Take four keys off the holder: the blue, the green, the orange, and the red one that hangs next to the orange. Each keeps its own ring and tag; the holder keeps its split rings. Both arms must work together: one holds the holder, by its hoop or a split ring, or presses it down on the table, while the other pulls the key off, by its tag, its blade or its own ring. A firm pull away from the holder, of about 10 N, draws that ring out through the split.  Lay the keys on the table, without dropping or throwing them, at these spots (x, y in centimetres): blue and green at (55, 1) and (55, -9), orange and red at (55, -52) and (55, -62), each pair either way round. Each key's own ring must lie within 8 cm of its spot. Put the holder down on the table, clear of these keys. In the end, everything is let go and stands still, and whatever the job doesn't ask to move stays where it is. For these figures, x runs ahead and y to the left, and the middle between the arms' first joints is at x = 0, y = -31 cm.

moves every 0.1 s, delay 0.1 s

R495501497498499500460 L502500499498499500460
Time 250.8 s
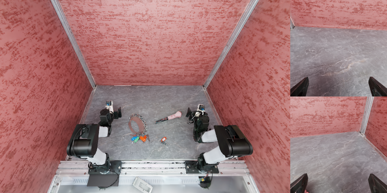C550 R600689372517522596598502482093 L441695380504534594600493498092

R491501495497498500460 L504501497496499499460
R481502488494496499460 L507500495492498499471
R473501483491495499469 L509497494491496499492
R467505478488494498478 L510496493488494499500
R467510475485495498493 L510498492485493498500
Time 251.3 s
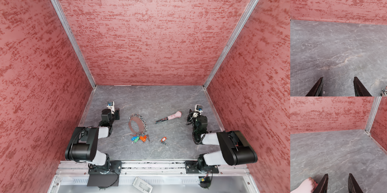C550 R591687369509527596600499490024 L446696378505543590600492498045

R468518473482495497500 L509503488481492498500
R469520473480496497500 L509506486479491498500
R470517474480497497500 L509508483478491499500
R470512476482497497500 L509509482477490499500
R470508477483498498500 L508508480477490499500
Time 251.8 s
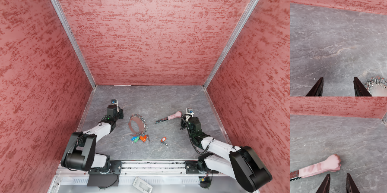C550 R575692358499546589600495504024 L453696374503562578599489506045

R471508476484498497500 L508506480478490499500
R471507476484498497500 L508507479477490500500
R471505476485498497500 L508509478477490500500
R471504476485498498500 L508511478476490501500
R471505476484498497500 L507511476476490501500
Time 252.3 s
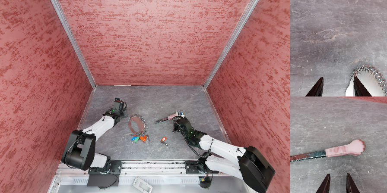C550 R559694349491562578598493517024 L460697370500579561598487516045

R472507476484498497500 L507510476476491501500
R471506476484498496500 L508509476476491501500
R471506475485498496500 L509508475476491501500
R470506475485497497500 L510508474475492500500
R469506475484497497500 L511508472475492500500
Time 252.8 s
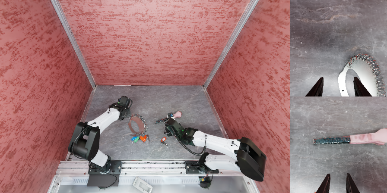C550 R545696340487576563596493528024 L465698365498592540596491526045

R468506474484496497500 L511508472475493499500
R466505473484496497500 L512508470474493499500
R467506472483495497500 L512507470474493499500
R468507472484495497500 L513507469476494500500
R470507473485496497500 L514508468479495501500
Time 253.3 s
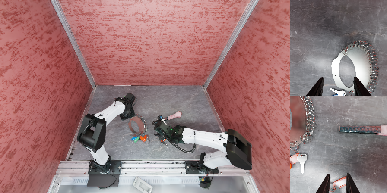C550 R530698332485587547593496537024 L472700360500599517594494535045

R480505479488498497500 L508507472484496502500
R483505482491499498500 L506507475487496502500
R486505484494500498500 L504505479490497502500
R485506484495500498500 L505505482491497502500
R486505487496501498500 L504505483492498502500
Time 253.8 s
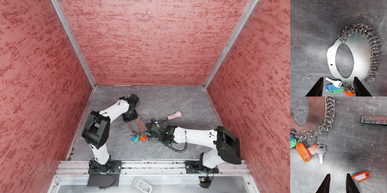C550 R521701325484591538591498542024 L477702355501600507593497537045

R492502493497502499500 L501504485493498503500
R494501494 L500504486493498503500
R495501494 L500505486493499503500
R493501493 L500505486493499503500
R492501494 L500506485494499503500
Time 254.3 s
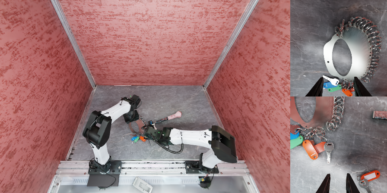C550 R517703323484592536591499542024 L479704353501600505592497538045

R493501495 L500505485494499503500
R495500496 L498505486494499503500
R497499497 L498506486494499503500
R498498499 L497507486494499504500
R498498500 L497507486494499504500
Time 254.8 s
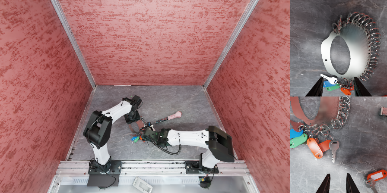C550 R515703321484592535591500542024 L480704353502600504592497539045

R499498500 L496507487494500504500
R500498500 L494507488495499504500
R500497500 L494507488495499504500
R500497500 L494506488495499504500
R500498500 L494505489495500504500
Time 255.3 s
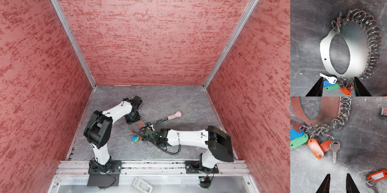C550 R514703321484592535591500541024 L481704352501600504592497539045

R502500500 L495503492496500503500
R503501500 L495502494497500502500
R503500501 L496501496
L497500498
hold
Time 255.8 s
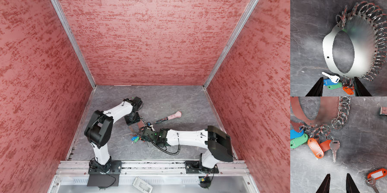C550 R515703321486592536591498540024 L480705349499600500592501539045

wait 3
R497505503 L492503505
R494509506500501500500 L485507508501499500500
R491516509500502500500 L480515511
R488518510501503501500 L480519513501499500500
R489514510501503502500 L486518513
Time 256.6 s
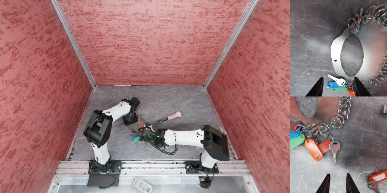C550 R514708322489593535592496540024 L474709350498600497591503542045

R491511508501503503500 L494518511503502499500
R493508507501502504500 L499516509503502499500
R495508507501502504500 L502515508503502499500
R497508506501502503500 L502513508503502499500
R500511504 L502511507503502499500
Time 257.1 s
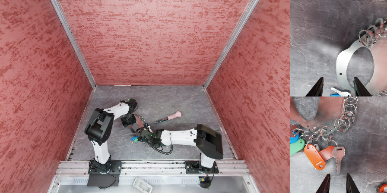C550 R511711323487592536592498539024 L472715351498600497591503542045

R503513503 L502510507503501499500
R504514503 L501510507
R506515502 L501510506
R506515502 L501509506
R507512502 L501506506
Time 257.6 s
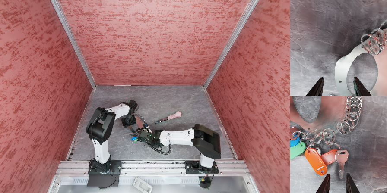C550 R510713323486592536592499539024 L472718351498600498591503542045

R506510502 L501504506
R507508501 L501502505
R507508502 L501502505
R508508501 L500502504
R508508501 L500502504
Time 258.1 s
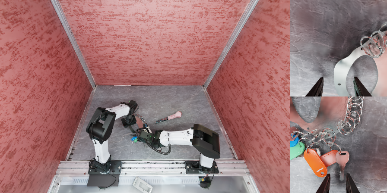C550 R510714324486592537592499539024 L472719352498600498591502542045

R507507501 L500502503
R503504501 L500501502
hold
hold
hold
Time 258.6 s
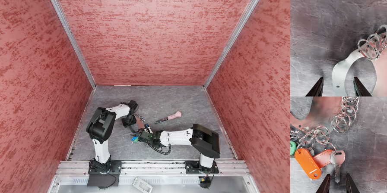C550 R511716324487592536593499538024 L472719352498600500591502541045

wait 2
L500502500
L500504500
L500504500
L500502500
hold
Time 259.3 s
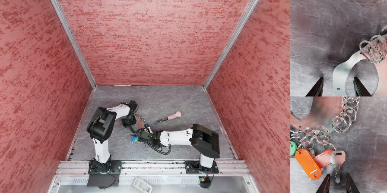C550 R511716324487592536593499538024 L472720352498600499591502541045

hold
R500499501
R500498502
R500499502
R499500503
R499500502500499500476 L500500501500500500460
R498499501500499500476 L500500501500500500460
R498498501500499500491 L500500500500500500477
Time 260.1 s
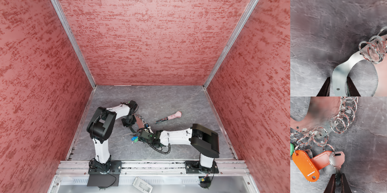C550 R511716324487592537593499537000 L472720352498600500591502541020

R499498500 L500500500500500500481
R499498500 L500500500500500500481
R499498500 L500500500500500500481
R500496498500498500500 L500503500
R501493496500496500500 L500505500
R505491491500495500500 L500505500
R509488486500494500500 L500505500
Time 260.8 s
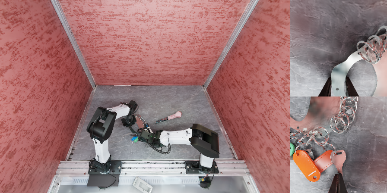C550 R511716324487592537592498538000 L472720352498600500591502541020

R512487481499494500500 L500505500
R513486479499495501500 L500505500
R510486478499495501500 L500505500
R511487477500495501500 L500505500
R509482480500496502500 L500505500
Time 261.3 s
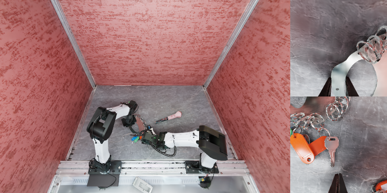C550 R517713319486592536591497542000 L472720352498600500591502541020

R509478482500497502500 L500505500
R506479488 L500505500
R505480491 L500505500
R504483493 L500505499
R502482493 L500505500
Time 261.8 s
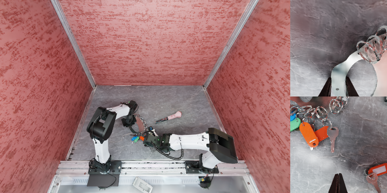C550 R520708316486593535589497544000 L472720352498600500591502541020

R499480494 L500505500
R495478495500500503500 L500505500
R494477496500500504500 L500505500
R494477496501500504500 L500505500
R495480496501500504500 L500505500
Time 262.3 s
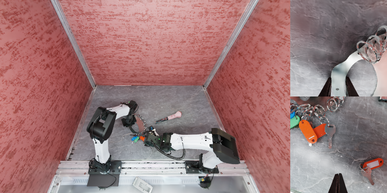C550 R521704315488593535589495544000 L472720352498600500591502541020

R495483496501500504500 L500505500
R494485497501500504500 L500505500
R494486497501500505500 L500505500
R493485497501500505500 L500505500
R494487498501500505500 L500505500
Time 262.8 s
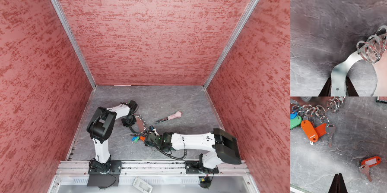C550 R521702314487593535589496545000 L472720352498600500591502541020

R495492499 L500505500
R499498500 L500505500
L500505500
L500505500
L500505500
R495507505500501499523 L500505500
R490512511500501499523 L500505500
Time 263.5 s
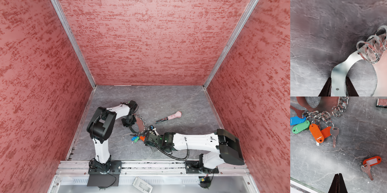C550 R519700314484592535590499544005 L472720352498600500591502541020

R483521519500502500517 L500505500
R479527524 L500505500
R483523521 L500505500
R485521518 L500505500
R487520515 L500505499
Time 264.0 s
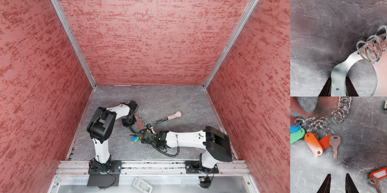C550 R515707320486592536591497541022 L472720352498600500591502541020

R489522515 L500505500
R492519511 L500505500
R494518507 L500505500
R495518503 L500505500
R498520502 L500505500
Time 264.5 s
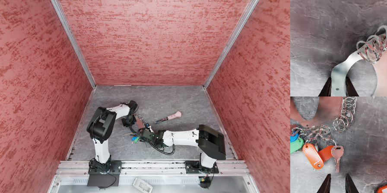C550 R512711323484591537591499541022 L472720352498600500591502541020

R501520501 L500505500
R503520500498499498500 L500505500
R505522500497499497500 L500505500
R506523499497499497500 L500505500
R506523499497499497500 L500505500
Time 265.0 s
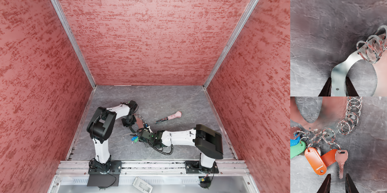C550 R510713324483591538591499542022 L472720352498600500591502541020

R507522499497499498500 L500505500
R507520499497499498500 L500505500
R507518499497499497500 L500505500
R506516499497499497500 L500505500
R506516499497499497500 L500505500
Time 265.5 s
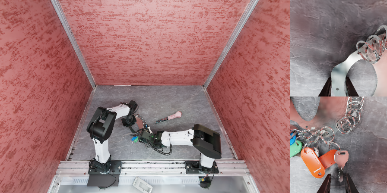C550 R510715324483591538591499542022 L472720352498600500591502541020

R506515499498499498500 L500505500
R506514499498499498500 L500505500
R506513499498499498500 L500505500
R504509499 L500505500
R504507499 L500505500
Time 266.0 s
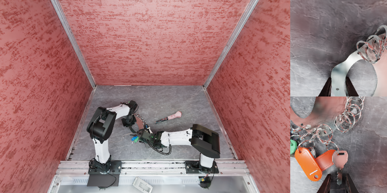C550 R511717324483591537591500542022 L472720352498600500591502541020

R505507498498499498500 L500505500
R505507497498499497500 L500505499
R506507497498500497500 L500505500
R506507497498500497478 L500505500
R506507497498500497478 L500505500
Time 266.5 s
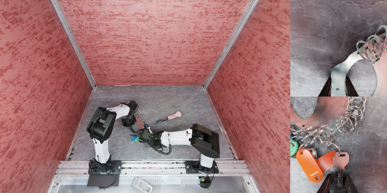C550 R510717324482591537591501543009 L472720352498600500591502541020

R507507497498500497491 L500505500
R507507497499500497492 L500505499
R507507497499500497492 L500505499
R507507498499500497492 L500505499
R505503498498500497492 L500505499
R503500499498500497492 L500505499
R505496496499500497492 L500505499
R507492493499500497492 L500505499
R510490488499500497492 L500505500
R513488483499500497492 L500505499
R517486480 L500505500
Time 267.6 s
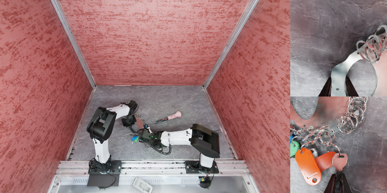C550 R510717324482591537591500542009 L472720353499600500591501540020

R520484475 L500505499
R521484471498500497492 L499505500
R521483469497500497492 L496505502501498502490
R519477472497499497492 L492505505502497504490
R514472479 L491505506503497504490
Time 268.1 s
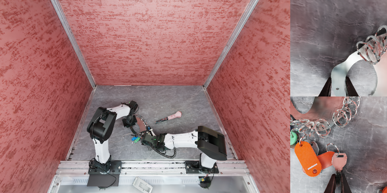C550 R517715317486593535590497543008 L475720351502600497592499538020

R504468491 L491505506503497504490
R501470495501502502492 L491505506502497504490
R498471496501502503492 L491505506502497504490
R494473498502502504492 L491505506502497504490
R492472498502501506492 L491505506502497504490
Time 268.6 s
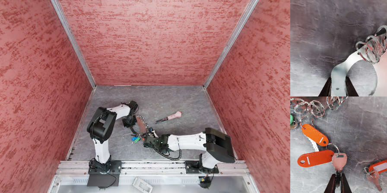C550 R521710315490594534590494543008 L475720351502600497592499538020

R491472498502501506492 L491505506502497504490
R491470499502501506492 L491505506503497504490
R490469499502501506492 L491505506502497504490
R490471498502501506492 L491505506502497504490
R491474498502501506492 L491505506502497504490
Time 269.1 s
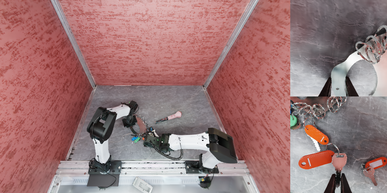C550 R521707315490594534590494543008 L475720351502600497592499538020

R492477498502501506492 L491505506503497504490
R491478499502501506492 L491505506502497504490
R491478499503501506492 L491505506502497504490
R490478499503501507492 L491505506503497504490
R491481500502501506492 L491505506502497504490
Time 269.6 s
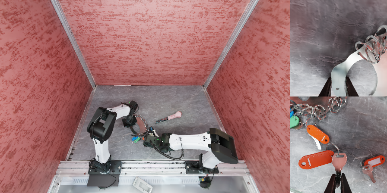C550 R520704314488593534590496543008 L475720351502600497592499538020

R495488501502501504492 L491505506502497504490
R499496502 L491505506502497504490
R502501501 L491505506503497504490
R501501501 L491505506502497504490
L491505506502497504490
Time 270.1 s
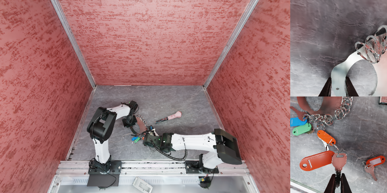C550 R518701314484592535591499542008 L475720351502600497592499538020

L491505506502497504490
L491505506503498504490
L491505506502497504490
L491505506502497504490
L491505506502498504490
L491505506502497504490
L491505506502497504490
L491505506502497504490
L491505506502497504490
L491505506503498504490
L491505506502498504490
L491505506502498504490
L491505506503498504490
L491505506502497504490
L491505506502497504490
L491505506502498504490
L491505506502498504490
L491505506502498504490
L491505506502497504490
L491505506502497504490
L491505506502498504490
L491505506503498504490
L491505506502497504490
L491505506502498504490
L491505506502498504490
L491505506502498504490
L491505506502497504490
L491505506502497504490
L491505506502498504490
L491505506502498504490
L491505506502498504490
L491505506502497504490
L491505506502497504490
R504499504 L491505506502498504490
R507497508 L491505506502498504490
R515495517 L491505506502498504490
